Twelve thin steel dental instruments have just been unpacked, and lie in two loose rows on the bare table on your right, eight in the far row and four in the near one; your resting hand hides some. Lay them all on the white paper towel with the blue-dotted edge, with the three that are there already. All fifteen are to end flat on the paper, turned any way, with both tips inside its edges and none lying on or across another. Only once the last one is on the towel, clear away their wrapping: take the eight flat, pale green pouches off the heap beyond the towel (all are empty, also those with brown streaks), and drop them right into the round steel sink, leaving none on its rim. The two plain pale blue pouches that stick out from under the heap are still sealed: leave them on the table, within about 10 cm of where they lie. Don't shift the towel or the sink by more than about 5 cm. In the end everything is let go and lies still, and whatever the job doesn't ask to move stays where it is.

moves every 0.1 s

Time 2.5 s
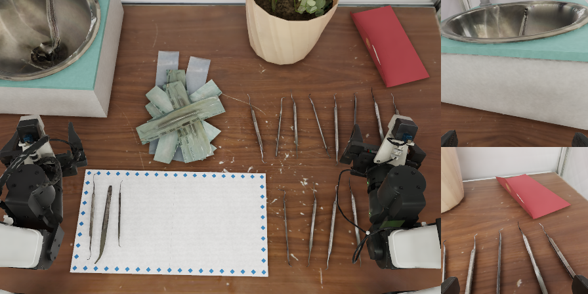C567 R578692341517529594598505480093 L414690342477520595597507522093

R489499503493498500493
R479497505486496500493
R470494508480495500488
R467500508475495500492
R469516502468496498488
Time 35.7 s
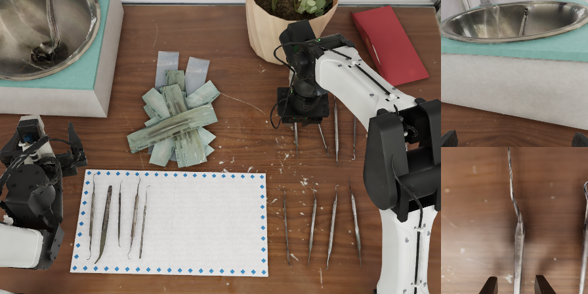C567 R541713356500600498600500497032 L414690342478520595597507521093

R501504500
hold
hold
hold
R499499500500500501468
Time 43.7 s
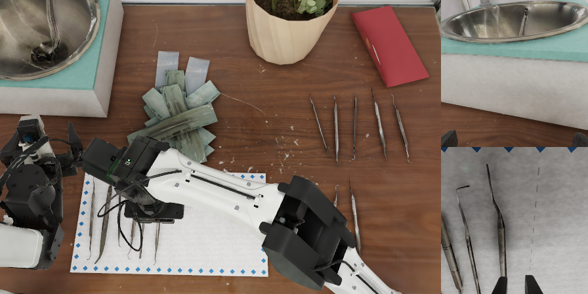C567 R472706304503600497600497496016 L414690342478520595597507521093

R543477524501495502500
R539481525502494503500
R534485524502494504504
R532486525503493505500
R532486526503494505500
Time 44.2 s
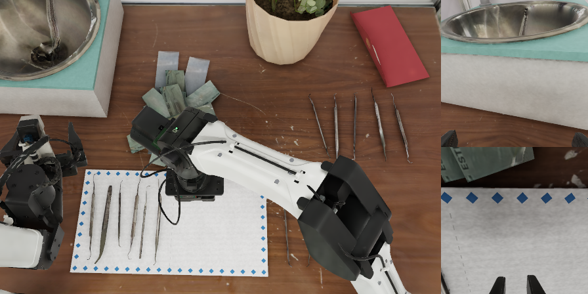C567 R490704313505600495600495498020 L414690342478520595597507521093

R532485526503493505500
R532485526503493506500
R533486525503493505500
R533486525503493505500
R532486525504493505500
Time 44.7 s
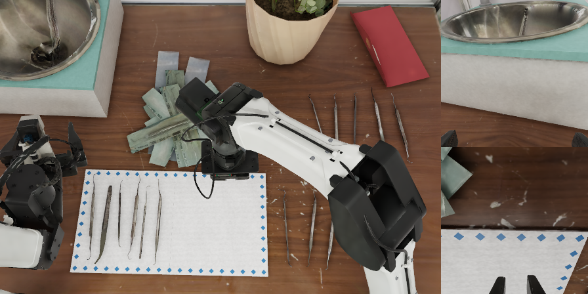C567 R505704323504600494600496501020 L414690342478520595597507521093

R533487524504493505506
R533487524504493504506
R533487525504493504500
R533487525504493504500
R535488524503493504500
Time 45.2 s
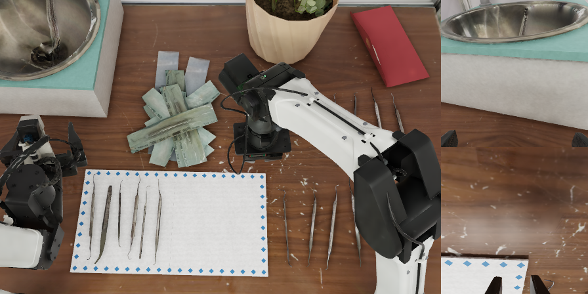C567 R520704332502600494600498505025 L414690342478520595597507521093

R535487524503492503500
R535487524504492503500
R534487524504492503500
R534487525504492503505
R533487526504493503505
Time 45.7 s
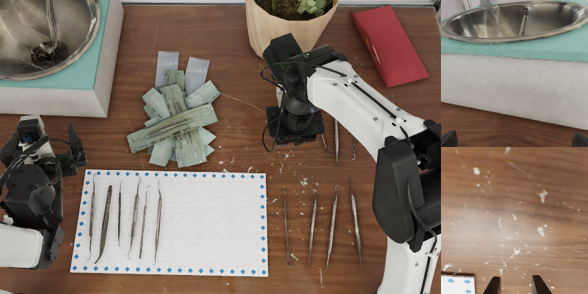C567 R535703341502600495600499509028 L414690342478520595597507521093

R533488527504493503500
R534491526503493502500
R534497523501492502500
R533502520500492501500
R522502513499493501500
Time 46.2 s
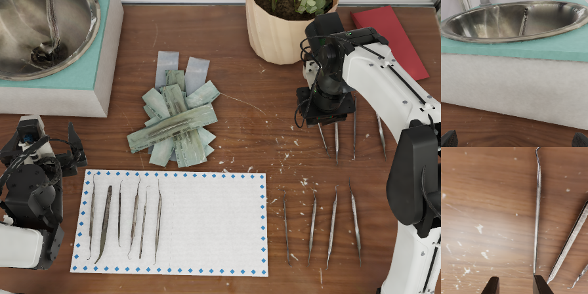C567 R550702351500600498599500512029 L414690342478520595597507521093

R513508508500494501500
R506512506500495501500
R505516505500496502500
R503514504500497502500
R503514503
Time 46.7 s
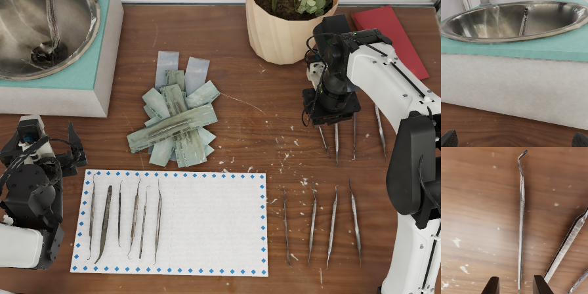C567 R553707353501600496599500516029 L414690342478520595597507521093

R501512502
R499512502
R499512501
R499511502
R499511502
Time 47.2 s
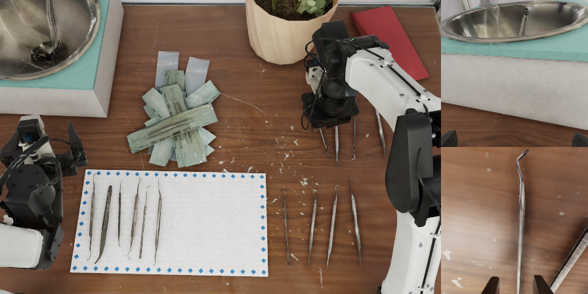C567 R553711353501600497599500517029 L414690342478520595597507521093

R499511502
R499510501
R499506501
R499504501
R499502501
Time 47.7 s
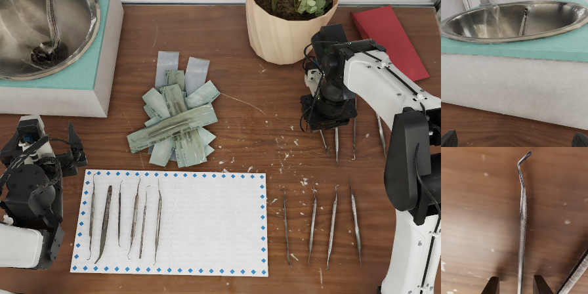C567 R553713353501600497599500517029 L414690342478520595597507521093

R499502500
hold
R499502500
hold
hold
